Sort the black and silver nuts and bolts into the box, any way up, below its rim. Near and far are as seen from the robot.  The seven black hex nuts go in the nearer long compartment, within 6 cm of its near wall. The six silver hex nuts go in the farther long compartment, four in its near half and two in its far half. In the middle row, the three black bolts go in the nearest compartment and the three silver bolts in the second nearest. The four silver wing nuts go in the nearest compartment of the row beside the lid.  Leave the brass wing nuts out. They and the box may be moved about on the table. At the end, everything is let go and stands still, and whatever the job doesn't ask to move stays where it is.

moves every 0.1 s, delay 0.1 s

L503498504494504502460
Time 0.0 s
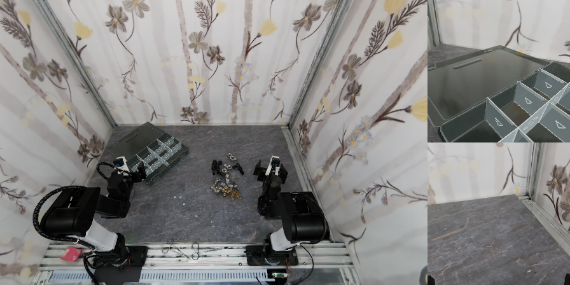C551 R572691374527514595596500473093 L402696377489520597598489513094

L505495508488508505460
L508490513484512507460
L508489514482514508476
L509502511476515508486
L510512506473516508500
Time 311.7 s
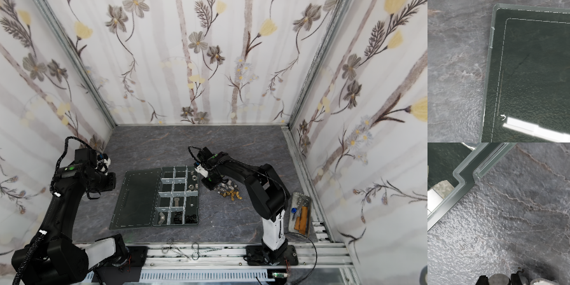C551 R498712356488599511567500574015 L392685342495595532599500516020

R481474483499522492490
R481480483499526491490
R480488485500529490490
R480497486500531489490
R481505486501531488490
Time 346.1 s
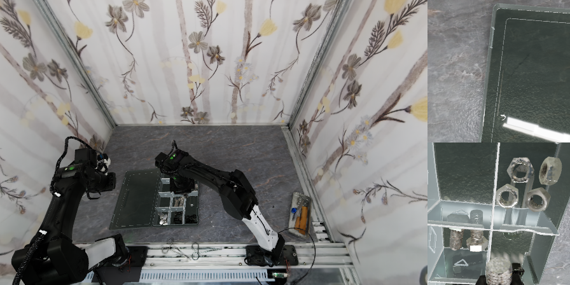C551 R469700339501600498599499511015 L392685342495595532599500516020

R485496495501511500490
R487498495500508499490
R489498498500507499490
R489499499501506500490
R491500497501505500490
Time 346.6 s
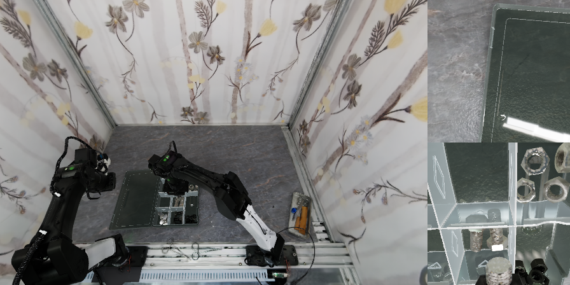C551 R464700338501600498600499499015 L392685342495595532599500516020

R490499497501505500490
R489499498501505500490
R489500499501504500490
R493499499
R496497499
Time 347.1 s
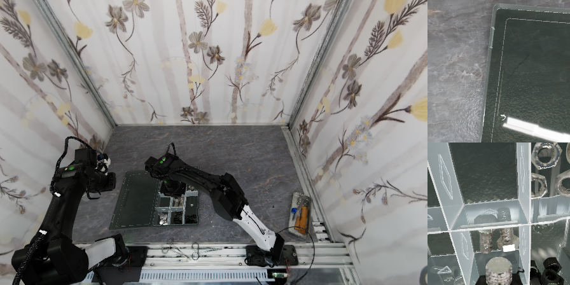C551 R461702337502600498600498493015 L392685342495595532599500516020

R497495500
R497495501
R497495501
R497496500
hold
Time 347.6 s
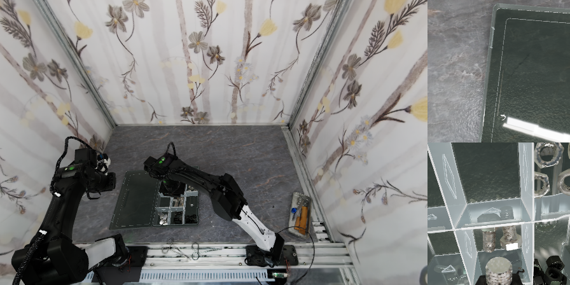C551 R460701337501600499600499492015 L392685342495595532599500516020

hold
hold
R501500502
R500499502
R500499502
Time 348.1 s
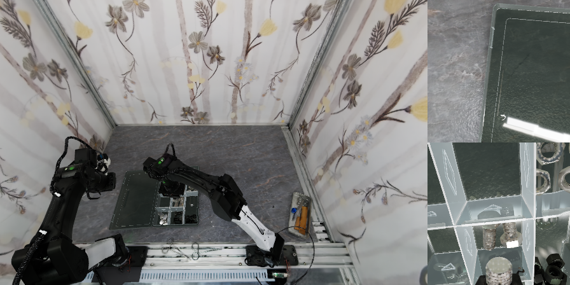C551 R460701336501600498600498492015 L392685342495595532599500516020

R500499502
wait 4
R500509500
R500518499
R500525499
R499523499
R496516501501500503490
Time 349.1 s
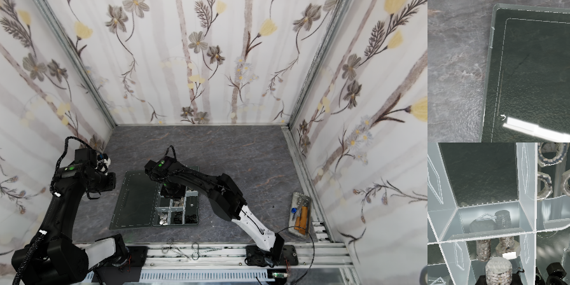C551 R461708336505600497600495492015 L392685342495595532599500516020

R495508501502500504490
R495506501502500503490
R496504500502500503490
R497504500
R499506499
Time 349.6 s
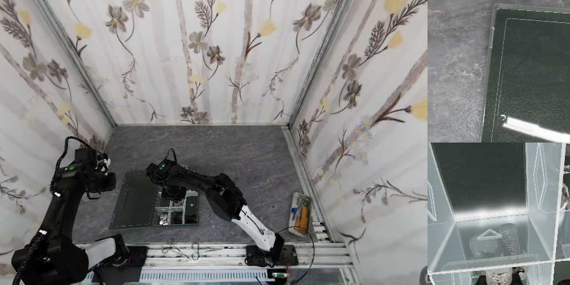C551 R460713337503600498600497492015 L392685342495595532599500516020

R499505498
R498504499
R498501499
R498498499
R499497498
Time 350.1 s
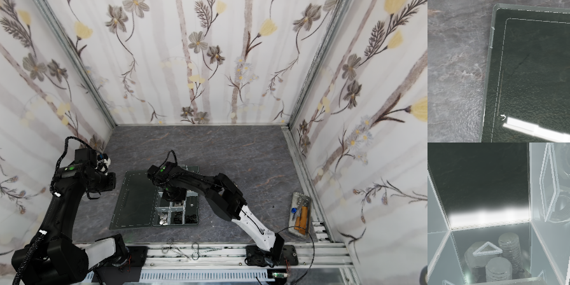C551 R460715337503600499600497492015 L392685342495595532599500516020

R499497498
R499497498
R499497498
R499496498
R500495498
R501493499
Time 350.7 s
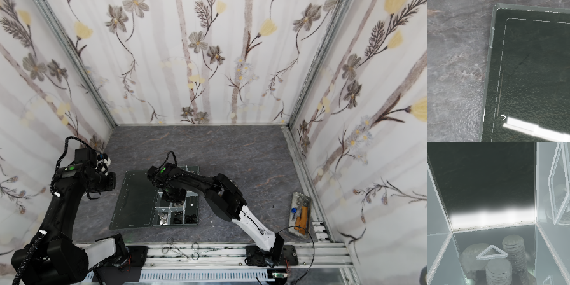C551 R460716336502600499600498492015 L392685342495595532599500516020

R501493499
R501494499
R501496499
R501498499
hold
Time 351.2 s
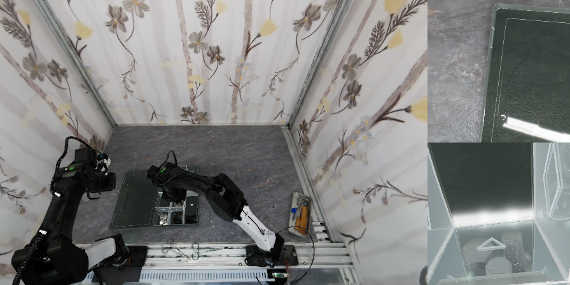C551 R460715336501600500600499492015 L392685342495595532599500516020

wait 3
R500500500499500500514
R500500500499500500505
hold
hold
R498500501
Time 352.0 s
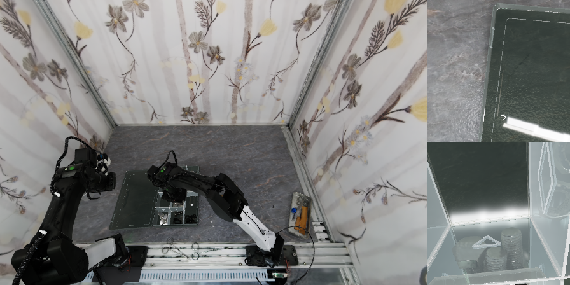C551 R461715336502600499600498492020 L392685342495595532599500516020

R498500501
R498500501
R498488501
R498476501
R499465501
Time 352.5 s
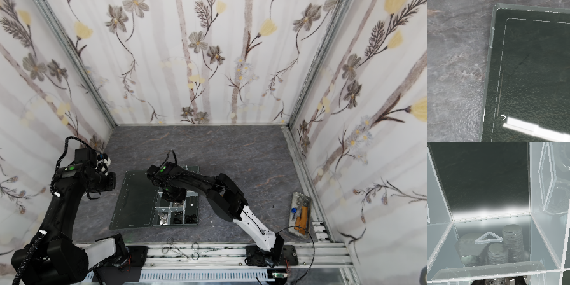C551 R459711336501600499600499492020 L392685342495595532599500516020

R503462500
R518470500499499497500
R531480500498497495500
R544490503497495494500
R548491508498493496500
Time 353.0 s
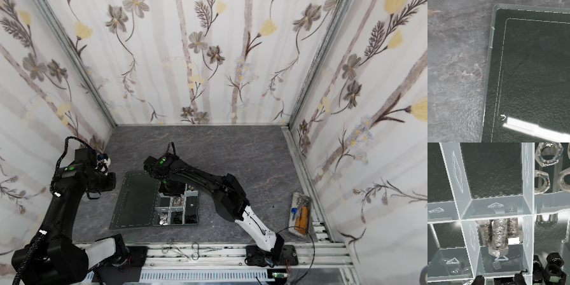C551 R464698337500600499600500494020 L392685342495595532599500516020

R548493511499492498500
R544496512500490500500
R540500512501488501500
R539503513501487501500
R539505513501486501500
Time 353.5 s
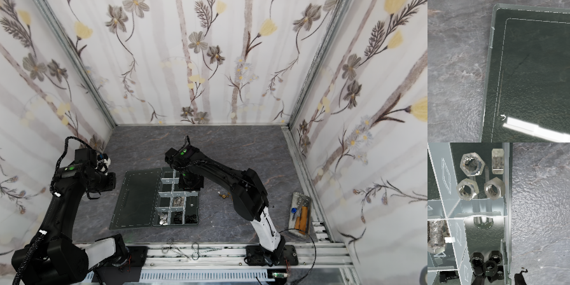C551 R484694340503600497600498502020 L392685342495595532599500516020

R539505514501486501500
R540506514502485501500
R540506513502485501500
R540508513502484501500
R540509514501484501500
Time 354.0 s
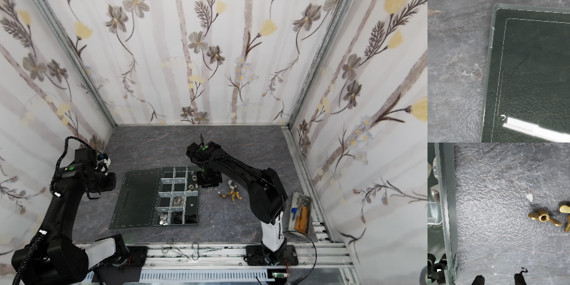C551 R502694344502600498599499515020 L392685342495595532599500516020

R540510514501485501500
R540511513501485500500
R540512512501485500500
R538513512501486501500
R526511509501488500500
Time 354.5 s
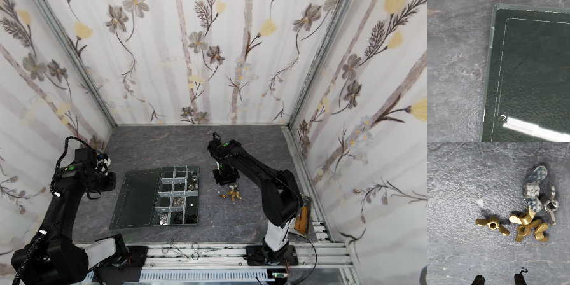C551 R519697348501600497596499528020 L392685342495595532599500516020

R522511508502489500500
R519511507501490500500
R520512506501492500500
R517510506501494500500
R513511504501495500500
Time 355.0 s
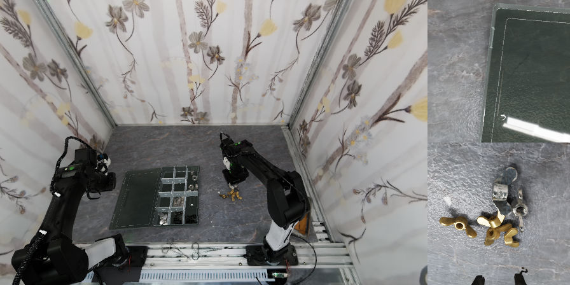C551 R528699350501600497593500536020 L392685342495595532599500516020

R510512504501495500500
R509512503501496500500
R509512504501497500500
R508511503
R509511503501497500500
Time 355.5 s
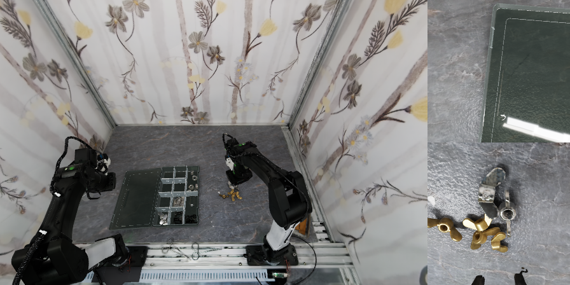C551 R530702351501600498592500539020 L392685342495595532599500516020

R509511503
R507509503
R504507502
R502506501
R502506500
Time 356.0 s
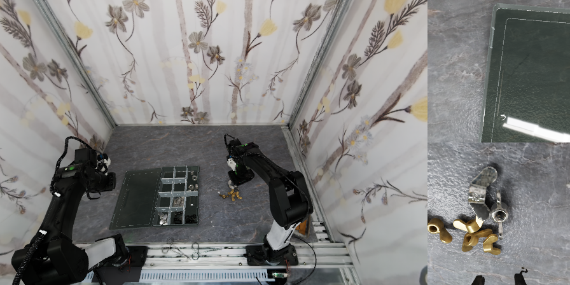C551 R532703352501600498591500541020 L392685342495595532599500516020

R502506500
R502506500
R502505500
R502503500
R501502501
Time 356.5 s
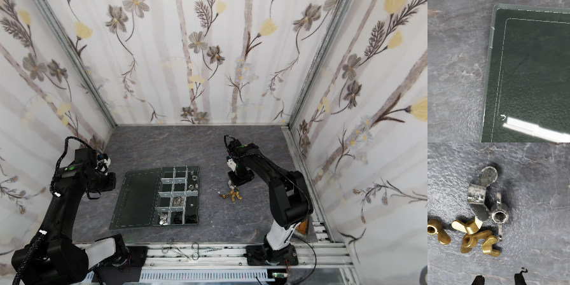C551 R533704351501600498591500541020 L392685342495595532599500516020

hold
hold
hold
hold
R500512501499498499500
R499522502499496499500
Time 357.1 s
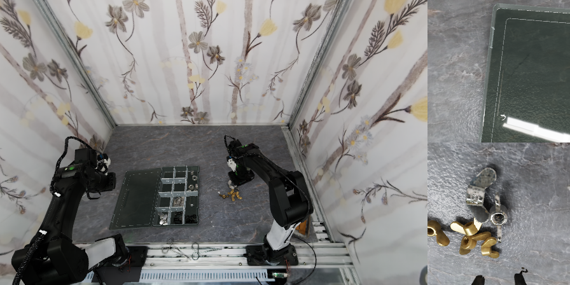C551 R533705352501600499591500542020 L392685342495595532599500516020

R498525502499495499500
R498526502499496500500
R498523503
R497520503
R497518503
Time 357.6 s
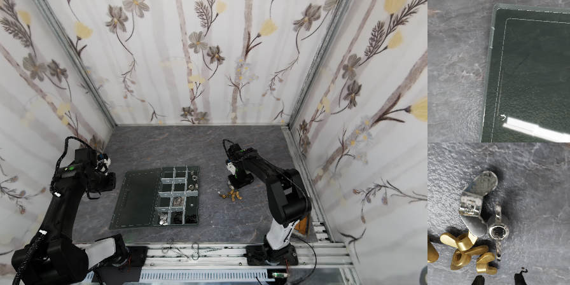C551 R533712352501600499589500545020 L392685342495595532599500516020

R497517502
R498513501
R498512500
R498513500
R499515499
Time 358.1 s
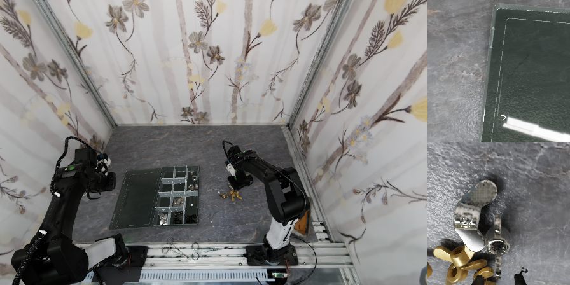C551 R533715352500600500589499545020 L392685342495595532599500516020

R499516498
R499512499
R498509499
R498507499
R499507498
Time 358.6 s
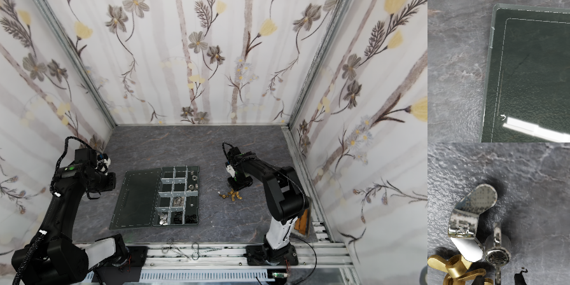C551 R533717353500600500589499545020 L392685342495595532599500516020

R499507498
R499507498
R499506498
R499503498
hold
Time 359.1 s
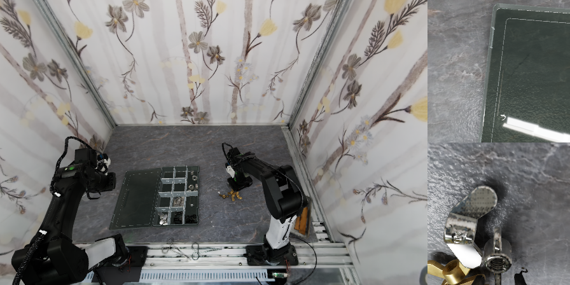C551 R533719352501600499589500545020 L392685342495595532599500516020

hold
hold
R500500500500500500480
R500500500500500500479
R500500500500500500494
hold
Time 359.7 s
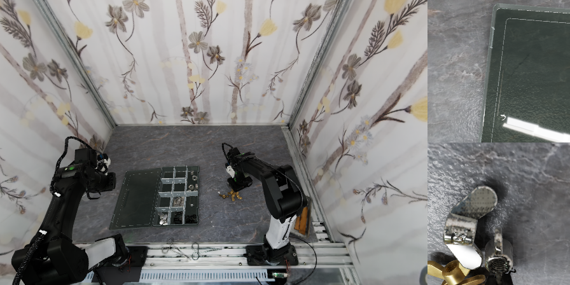C551 R533719352501600499589500545003 L392685342495595532599500516020

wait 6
R499488500
R499477499
R491466497
R484457496501501500497
R474456492502503501497
R468458487502505501497
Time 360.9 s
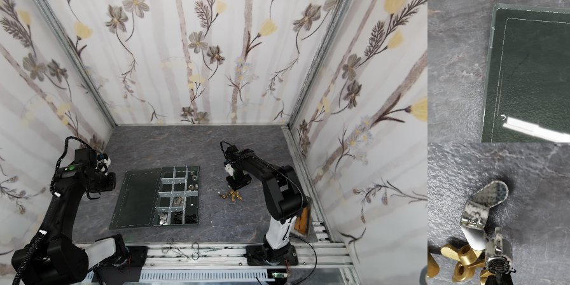C551 R529712351502600498588500547003 L392685342495595532599500516020

R466465483501508501497
R466469481500509501497
R465472482501511501497
R464474482501511502497
R463477482500512502497
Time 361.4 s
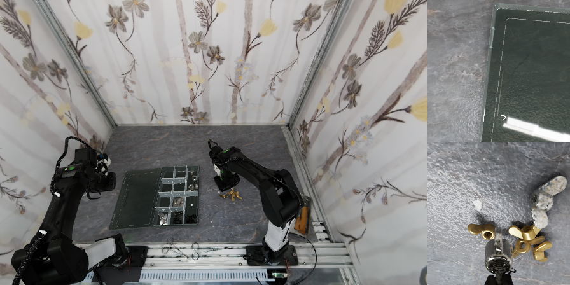C551 R514703345502600498590499543003 L392685342495595532599500516020

R462479482500512502497
R462482483499513501497
R461486482499513501497
R462489482498513500497
R462489482498513501497
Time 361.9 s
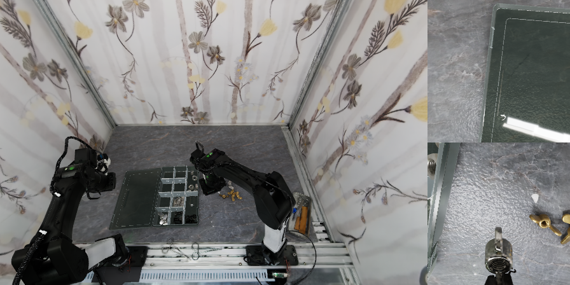C551 R498698338500600498594501535003 L392685342495595532599500516020

R461489482499513501497
R461489482499513501497
R461490481499513501497
R461491482499513501497
R462492482498513500497
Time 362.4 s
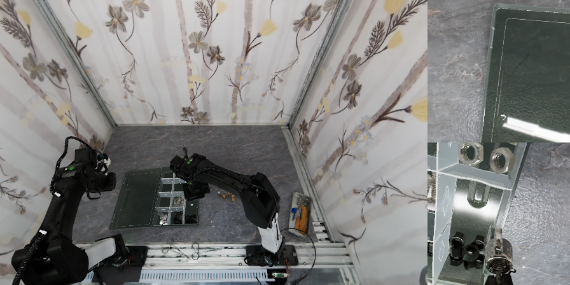C551 R483697331499600497597502526003 L392685342495595532599500516020

R462493482498513500497
R462494481498512500497
R463495480499512500497
R463495480499511499497
R463496480499511499497
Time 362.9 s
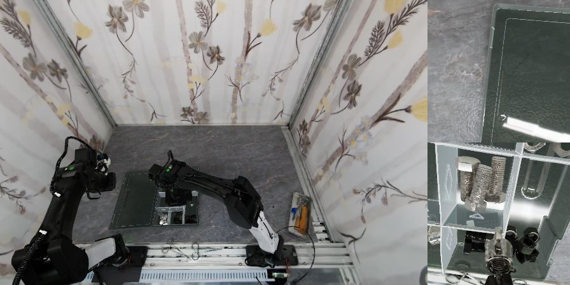C551 R464696323497600496599503515003 L392685342495595532599500516020

R464498481499510500497
R466499480498510500497
R467501481499510501497
R467502481499509502497
R474505483499508502497
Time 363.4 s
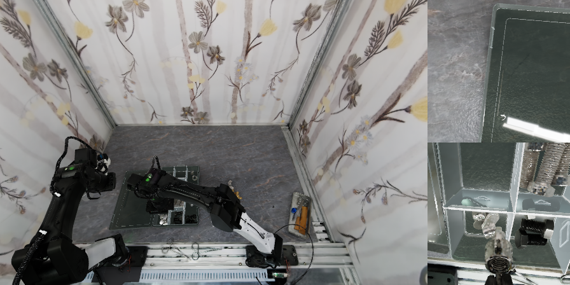C551 R447698316494600496600506507003 L392685342495595532599500516020

R479506486499506501497
R487507492500505500497
R491508496500504500497
R497510498500503499497
R498511499
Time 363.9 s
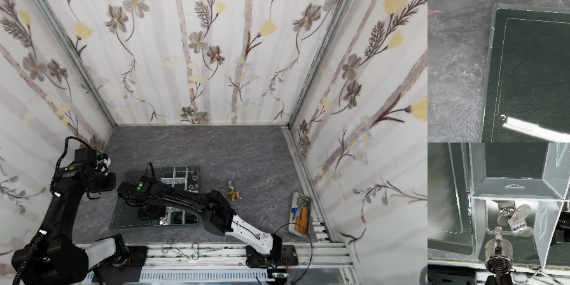C551 R442701313494600495600506503003 L392685342495595532599500516020

R499516499500502498497
R499517499
R497509500
R498511500500501499497
R496507500
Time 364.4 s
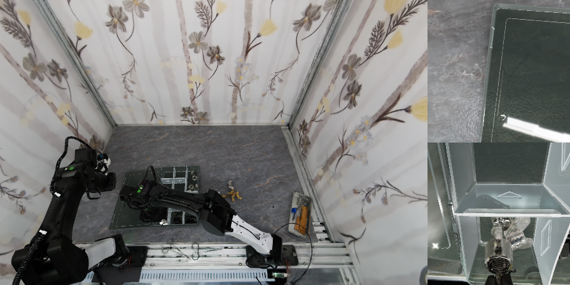C551 R443707313496600494600504503003 L392685342495595532599500516020

R495509500
R496511499
R497512499
R498513498
R497511499500501499497
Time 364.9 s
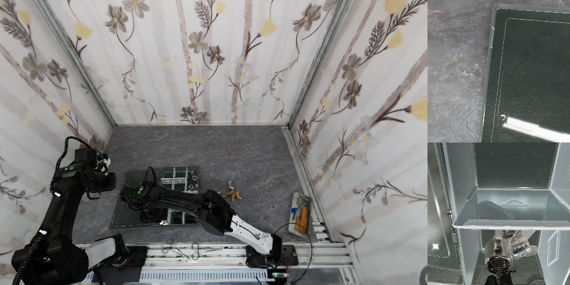C551 R442710313496600494600504503003 L392685342495595532599500516020

R497508498
R498506498
R497502498
R498500498
R498500498
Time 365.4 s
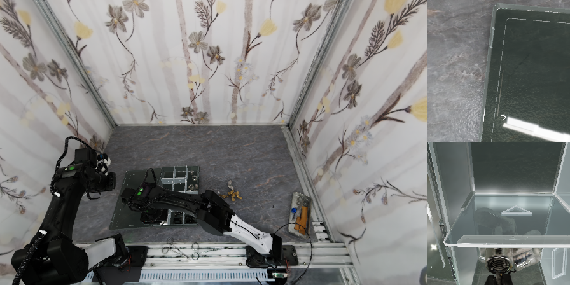C551 R442713313497600494600503502003 L392685342495595532599500516020

R498500498
R498500499
hold
hold
hold
hold
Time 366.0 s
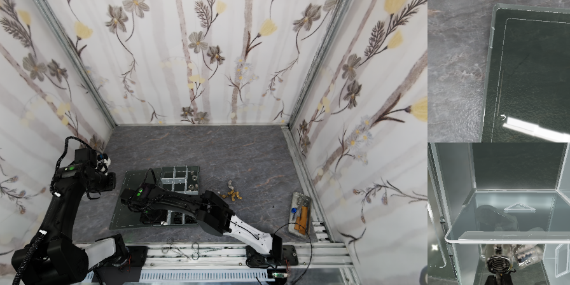C551 R442713312497600494600503502003 L392685342495595532599500516020

hold
hold
R501499500500500500514
R501499500500500499511
R501499500500500499508
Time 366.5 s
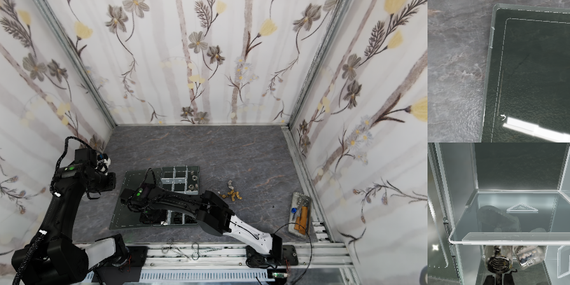C551 R441713312497600494600503502014 L392685342495595532599500516020

hold
R503502500
R502502500
R505491500
R507479500
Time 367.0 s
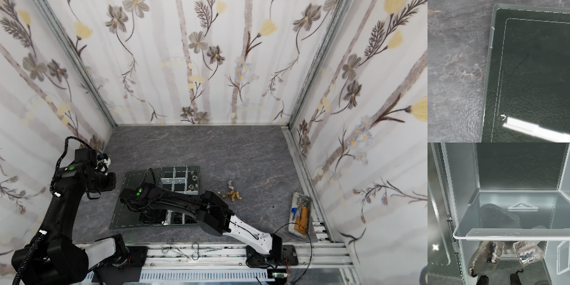C551 R442712312497600494600503502014 L392685342495595532599500516020

R506467501501500501500
R505459502501500503500
R516464509501499501500
R526468514
R536473519501498499500
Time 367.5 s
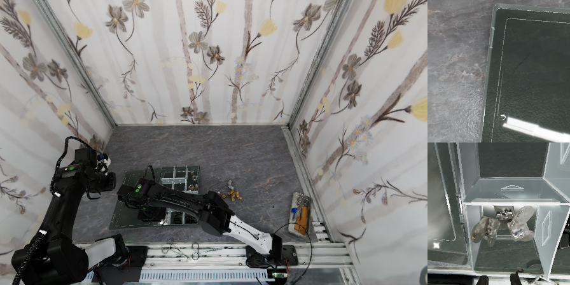C551 R444705312499600493600501502014 L392685342495595532599500516020

R540472525502497501500
R538473528503496504500
R534476528504495506500
R531481528504494506500
R530485528504494506500
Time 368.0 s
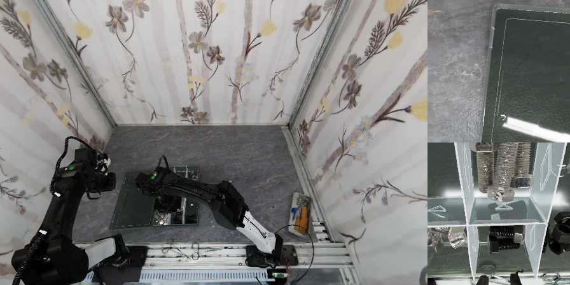C551 R460700320503600492600497503014 L392685342495595532599500516020

R531487528504494505500
R533488528505493505500
R533488527505493505500
R533488527505493505500
R532489527505493505500
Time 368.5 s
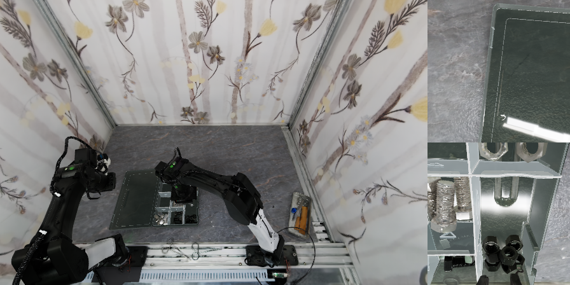C551 R476700330503600492600497507014 L392685342495595532599500516020

R533491527505492505500
R534492527505492505500
R534492527505492504500
R534493527506492504500
R534494526506492504500
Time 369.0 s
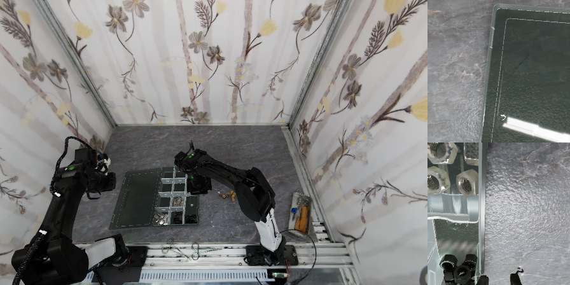C551 R489701338503600492599498510014 L392685342495595532599500516020

R535495525506492504500
R534495526506492504500
R534496527506492503500
R534497527506492503500
R534499526505492503500
